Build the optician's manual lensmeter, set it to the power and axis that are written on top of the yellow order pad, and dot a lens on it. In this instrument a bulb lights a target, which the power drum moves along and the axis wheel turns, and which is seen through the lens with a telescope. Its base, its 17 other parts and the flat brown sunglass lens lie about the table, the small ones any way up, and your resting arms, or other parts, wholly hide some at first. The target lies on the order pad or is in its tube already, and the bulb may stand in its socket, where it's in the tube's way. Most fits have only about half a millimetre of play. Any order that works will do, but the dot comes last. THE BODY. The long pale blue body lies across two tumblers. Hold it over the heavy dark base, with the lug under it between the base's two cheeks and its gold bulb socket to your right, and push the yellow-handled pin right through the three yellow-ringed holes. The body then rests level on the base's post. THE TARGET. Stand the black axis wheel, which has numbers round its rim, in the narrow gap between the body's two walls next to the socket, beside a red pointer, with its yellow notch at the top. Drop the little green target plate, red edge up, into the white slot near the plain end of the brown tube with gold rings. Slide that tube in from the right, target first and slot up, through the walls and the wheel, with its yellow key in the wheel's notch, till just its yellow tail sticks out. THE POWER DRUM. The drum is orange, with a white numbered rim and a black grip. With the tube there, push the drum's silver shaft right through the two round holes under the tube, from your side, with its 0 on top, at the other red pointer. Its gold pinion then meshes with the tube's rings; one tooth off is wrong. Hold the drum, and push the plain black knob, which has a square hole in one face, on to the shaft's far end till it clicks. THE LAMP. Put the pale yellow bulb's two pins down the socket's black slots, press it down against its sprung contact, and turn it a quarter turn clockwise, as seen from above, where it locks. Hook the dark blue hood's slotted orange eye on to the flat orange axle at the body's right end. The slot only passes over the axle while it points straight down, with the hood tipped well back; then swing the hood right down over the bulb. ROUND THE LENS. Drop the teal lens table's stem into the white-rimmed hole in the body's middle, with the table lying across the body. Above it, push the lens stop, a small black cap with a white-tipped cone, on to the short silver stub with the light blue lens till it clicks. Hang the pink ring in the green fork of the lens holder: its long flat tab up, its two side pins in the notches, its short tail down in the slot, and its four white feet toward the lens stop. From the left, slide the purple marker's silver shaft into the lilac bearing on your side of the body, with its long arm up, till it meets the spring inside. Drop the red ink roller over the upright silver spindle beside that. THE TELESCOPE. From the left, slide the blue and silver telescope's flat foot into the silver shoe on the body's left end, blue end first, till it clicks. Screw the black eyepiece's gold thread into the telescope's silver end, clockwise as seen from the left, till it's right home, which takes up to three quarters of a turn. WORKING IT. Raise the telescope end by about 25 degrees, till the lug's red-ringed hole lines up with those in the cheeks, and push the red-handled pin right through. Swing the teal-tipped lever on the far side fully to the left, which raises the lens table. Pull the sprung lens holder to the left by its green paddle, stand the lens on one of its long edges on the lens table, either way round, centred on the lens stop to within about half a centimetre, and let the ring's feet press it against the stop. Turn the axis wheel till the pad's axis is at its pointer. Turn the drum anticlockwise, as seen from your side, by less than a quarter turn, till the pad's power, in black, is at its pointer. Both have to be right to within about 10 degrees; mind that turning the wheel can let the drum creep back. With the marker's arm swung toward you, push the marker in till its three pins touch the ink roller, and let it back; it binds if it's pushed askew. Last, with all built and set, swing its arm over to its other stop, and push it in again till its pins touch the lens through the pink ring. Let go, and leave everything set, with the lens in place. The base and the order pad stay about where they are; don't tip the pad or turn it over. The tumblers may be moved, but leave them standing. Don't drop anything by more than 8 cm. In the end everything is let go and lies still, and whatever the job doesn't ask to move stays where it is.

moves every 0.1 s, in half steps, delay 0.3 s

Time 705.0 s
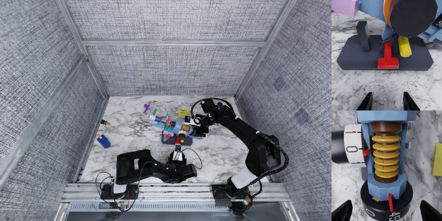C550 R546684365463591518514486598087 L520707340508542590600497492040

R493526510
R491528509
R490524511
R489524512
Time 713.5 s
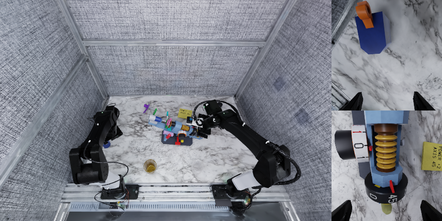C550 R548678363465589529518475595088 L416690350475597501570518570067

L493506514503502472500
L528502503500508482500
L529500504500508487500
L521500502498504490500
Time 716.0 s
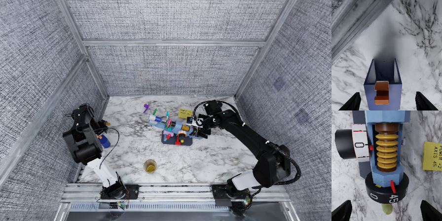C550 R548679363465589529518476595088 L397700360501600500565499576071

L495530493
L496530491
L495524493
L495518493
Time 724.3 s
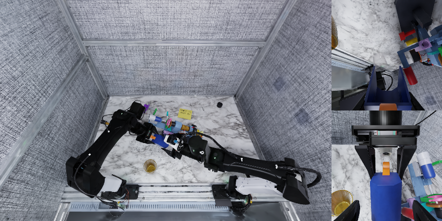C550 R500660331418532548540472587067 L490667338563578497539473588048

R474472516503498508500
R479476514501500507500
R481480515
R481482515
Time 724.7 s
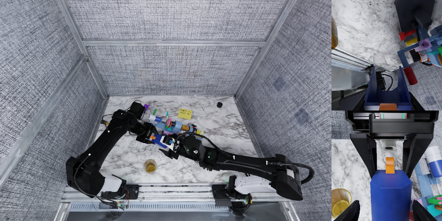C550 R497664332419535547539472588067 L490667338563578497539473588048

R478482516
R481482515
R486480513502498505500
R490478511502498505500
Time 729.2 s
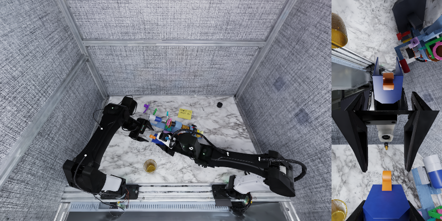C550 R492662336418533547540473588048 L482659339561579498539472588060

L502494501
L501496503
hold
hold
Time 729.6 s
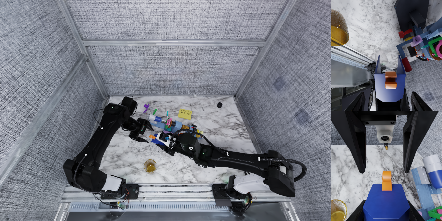C550 R492662336418533547540473588048 L482659339562578496539473588060

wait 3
R516482479 L485504508514506503500
R532466460500498500490 L470506514528512508500
R561456453493502496490 L445512523550522517500
R580454454486508493490 L424516528569532527500
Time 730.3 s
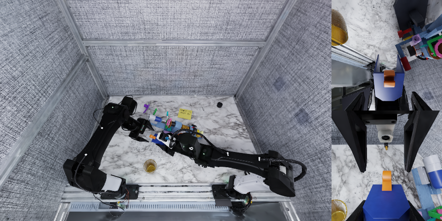C550 R492662336418533547540473588048 L482658339562578497539472588060

R600494487465522481490 L410520534579538539500
R608534514444534469490 L404522540581542547500
R599552527438536468490 L403526547580546555500
R591552525438534472490 L400528549579548561500
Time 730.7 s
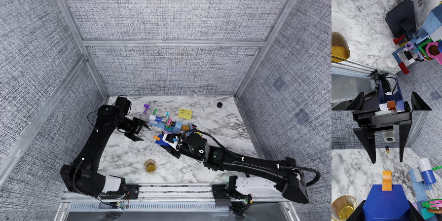C550 R500654329417532546540476588048 L475659342558581508548458577060

R579548509444528478490 L398524553575548568500
R567538501449524485490 L395520554574548575500
R572534504443530488490 L393514557568546581500
R582536511433536490490 L390512560564544585500
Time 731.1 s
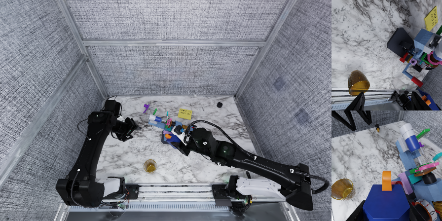C550 R514659335431553550555493583048 L461662346544586527571448548060

R594542515422544493490 L388510563557542590500
R596548510415548494490 L385508564552540595500
R595552500411550498490 L416498553541528573500
R591548494410550503490 L445488541530518550500
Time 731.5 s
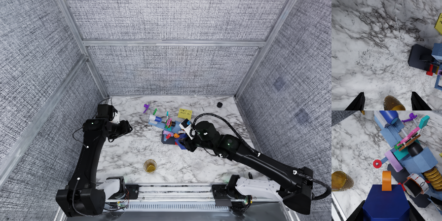C550 R525663340442567546570511571048 L446666351523587544592466518060

R582542486417548508490 L470480532523508530500
R573534482422544511490 L478482525518502518500
R561528478427542514490 L482486518516500513500
R557522482431542516490 L485486517514498512500
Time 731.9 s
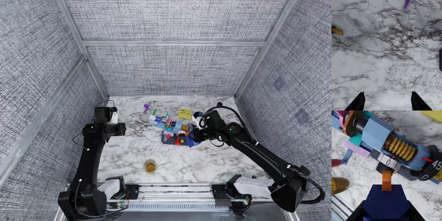C550 R540670347454582534587533538048 L437668356506584553600493500060

R552520482433540519490 L488488514511498508500
R550518481435540520490 L492492511509498505500
R550516481434542522490 L496496507
R551516484433546524490
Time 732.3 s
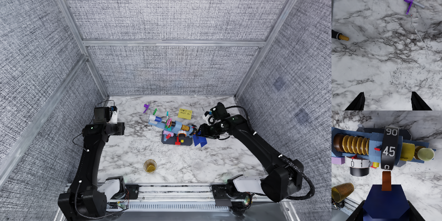C550 R552676350456588520589545502048 L435667357502582557600498499060

R553516485428552530490
R557516487425556535490
R532504478442540529490
R504490471461520523490
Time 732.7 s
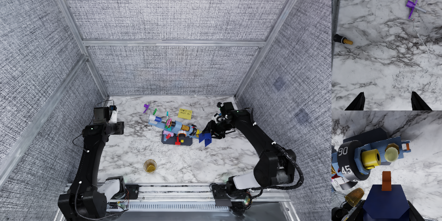C550 R563681354452587509581548466048 L434666358500580560600500499060

R481478463476504517490
R477476466481500515490
R479478467483498511490
R481478467483498511490
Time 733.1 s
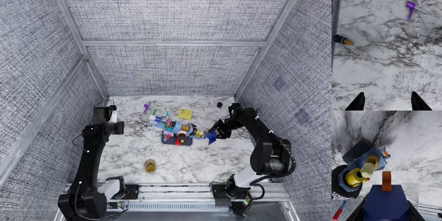C550 R572685357446584504566545440048 L434666359500580560600500499060

R485484468484498510490
R491490470484498505490
R496498473487498504490
R499500481490498502490
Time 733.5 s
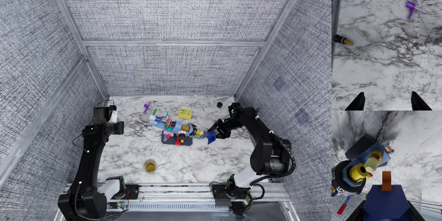C550 R570683356443582502564547439048 L434666359500580560600500499060

R499502488493498501490
R501504494
hold
hold
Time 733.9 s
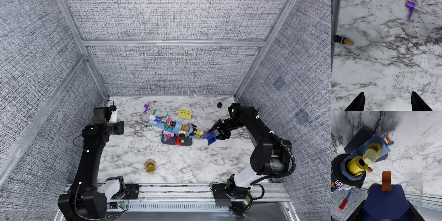C550 R569681353441581498563545437048 L434666359500580560600500499060

hold
hold
R526510511483522507490
R550520521464544517490
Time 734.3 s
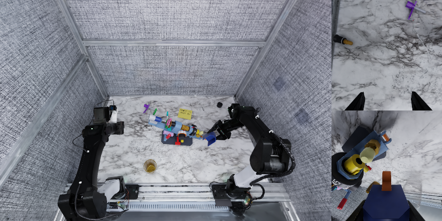C550 R569682352441581497564544437048 L434666359501580560600500499060

R568526529448562527490
R574528527440568532490
R558520523440568537490
R546514524441570539490
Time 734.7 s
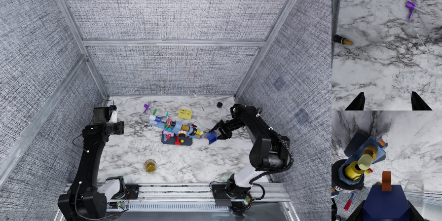C550 R573684355437578496554541426048 L434666359501580560600500499060

R508506524444564538490
R473500526447560536490
R445492523458544528490
R431494520467532524490
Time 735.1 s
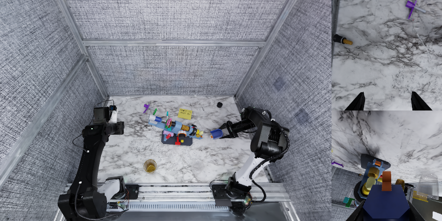C550 R585690360425566501519523405048 L434666358501580560600500499060

R443500511477522517490
R460502508485518512490
R478500504492514507490
R485498503495512504490
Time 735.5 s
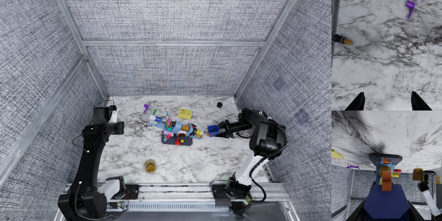C550 R579691364418557504499506400048 L434666358501580560600500499060

R487498500496508503490
R487498495496506503490
R488496494498504504490
R489498492498504504490
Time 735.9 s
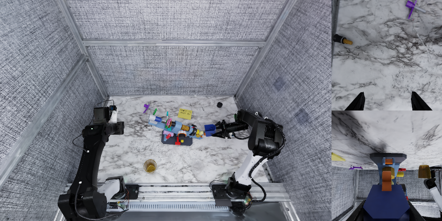C550 R575693365417555506494501400048 L434666358501580560600500499060

R489498492
R489500492
R488500494
R488502494
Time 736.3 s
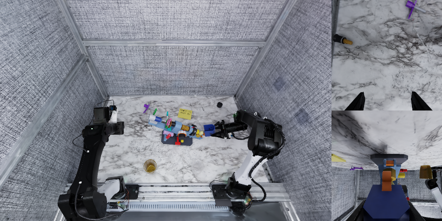C550 R575694366417555507493501400048 L434666358501580560600500499060

R488502494
R489506492
R490502493
R493500492
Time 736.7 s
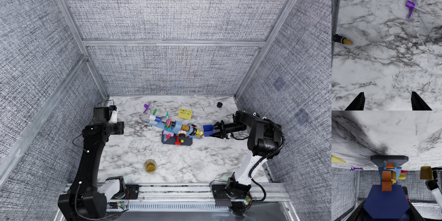C550 R574695366417555507493501400048 L434666358501580560600500499060

R493496492
R493496492496504503490
R491496491495504504490
R492496489495504504490
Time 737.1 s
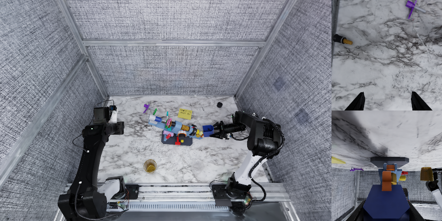C550 R573696366417555507493502400048 L434666358501580560600500499060

R493494492
R496492498
R497492501
hold
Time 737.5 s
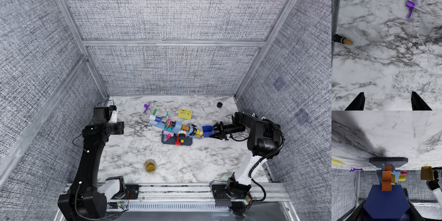C550 R573696365416554507491500400048 L434666358501580560600500499060

hold
hold
hold
R501502498
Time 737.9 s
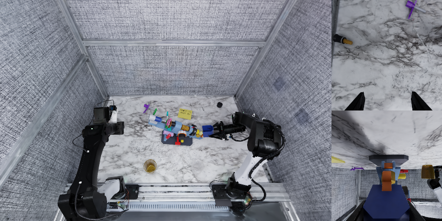C550 R572695365416553508491500400048 L434666358501580560600500499060

R502504496497498501490
R502504496
R502504496
R501504498
R501504498
R503504499
R502504501
R504504502
R503502504
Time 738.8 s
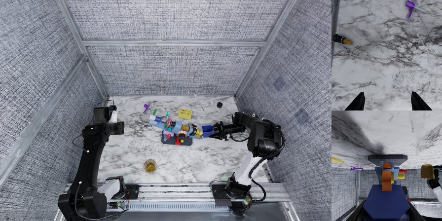C550 R572695365416553507491500400048 L434666358501580560600500499060

R503500504
hold
hold
hold
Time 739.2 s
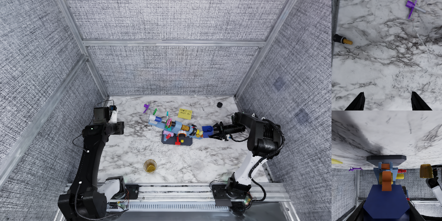C550 R572696364415553506492498400048 L434666358501580560600500499060

R499502502
hold
R499504502
R499504502
R499504502
R499506502
R501506503
R499508502
R499508502
R499508502
R497508501
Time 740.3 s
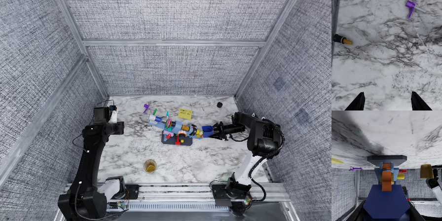C550 R572696365415553506492499400048 L434666358501580560600500499060

R498508499
R496506498
R496506498
R496506498
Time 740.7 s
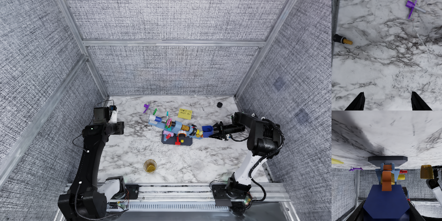C550 R572696365415553507492499400048 L434666358501580560600500499060

R497506496
R496506495
R497504494
R497502496
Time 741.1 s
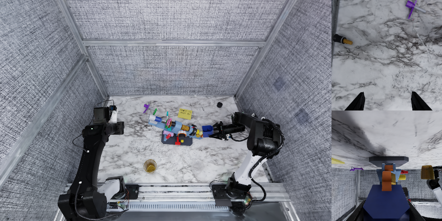C550 R572696366416553507491500400048 L434666358501580560600500499060

hold
hold
hold
hold
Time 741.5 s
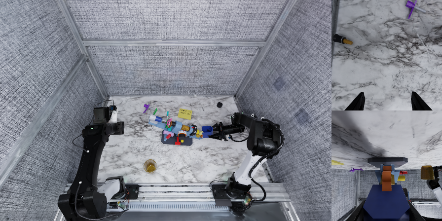C550 R572697365416553507491499400048 L434666358501580560600500499060

hold
R500500500
R500502500
R500504500500498500490
R500504500
R500506500
R500506500
R498506499
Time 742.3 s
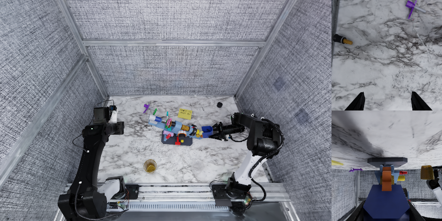C550 R572697365415553507491499400048 L434666358501580560600500499060

R498506499
R497508501
R497508501
R497508501
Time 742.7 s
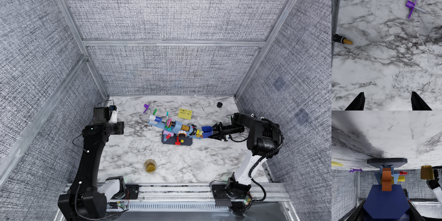C550 R572698365415553506491498400048 L434666358501580560600500499060

R498506499
R500504500
hold
hold
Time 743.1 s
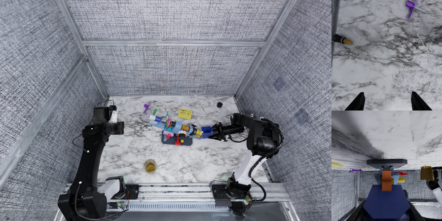C550 R571698365415553506492499400048 L434666358501580560600500499060

R497506501
R496510500501498498490
R495512502
R495512502500500496490
R496510500
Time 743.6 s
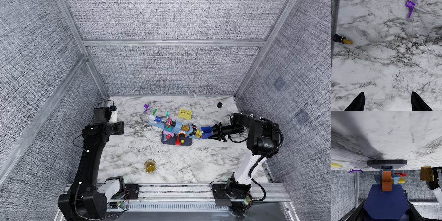C550 R571699365415553506492499400048 L434666358501580560600500499060

R497506501
hold
hold
hold
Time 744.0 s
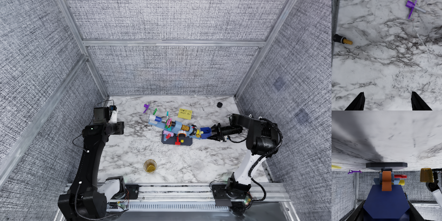C550 R570701365416553506492499400048 L434666358501580560600500499060

hold
R500502500502498488490
R502504501502498479490
R500500500500500473490
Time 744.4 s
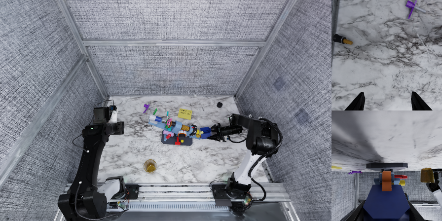C550 R570701365416554506492498400048 L434666358501580560600500499060

R500498500501500469490
R501496498499502468490
R501498498498502465490
R501498498497502462490
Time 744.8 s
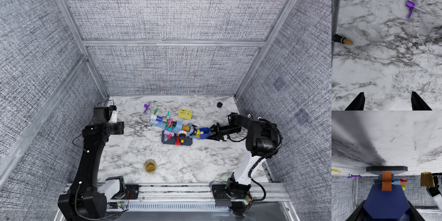C550 R570701365420560505493499400048 L434666358501580560600500499060

R503498499496504460490
R502496501497504458490
R504494502495504457490
R504494502495504457490
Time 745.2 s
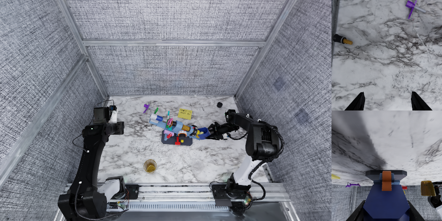C550 R568701365430571504493499400047 L434666358501580560600500499060

R504492502494506459490
R504492500496506460490
R504492500496506460490
R504492500496504460490
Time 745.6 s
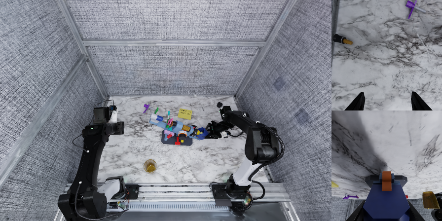C550 R566700365444583503493499400047 L434666358501580560600500499060

R506492501496504460490
R504492502497504467490
R503494504498506474490
R500494504499506479490
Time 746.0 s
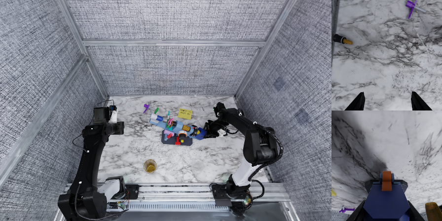C550 R564699365460592502493499400047 L434666358501580560600500499060

R497496505499504484490
R500496504499504488490
R502496505499502493490
R503496506
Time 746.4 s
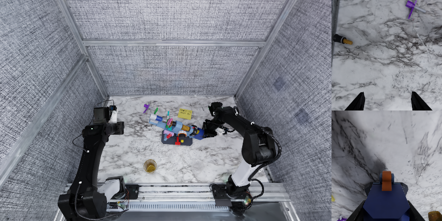C550 R563699365471596502493500400047 L434666358501580560600500499060

R503496506
R503498506
R503498506
R502498505
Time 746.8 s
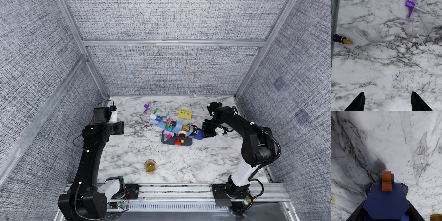C550 R563698365474596502492500400047 L434666358501580560600500499060

R503498504
R503500504
R503500504
R503500504
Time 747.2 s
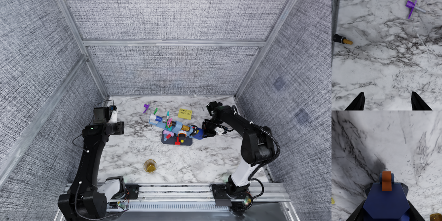C550 R563698365474597501492499400047 L434666358501580560600500499060

R503500504
R503500504
hold
R502500501500502500515 L485512515496486500500
R502500501500502500515 L469526529489474499500
R502500501500500500512 L442546555483452498500
L420554576482436500500
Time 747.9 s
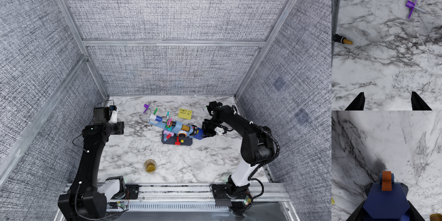C550 R563698365475597501492499400049 L434666358501580559600500500060

R506488501 L404550590487424504500
R511478501500502500500 L400548592489420508500
R511472501 L396546590494418511500
R510470498 L396548588495418513500
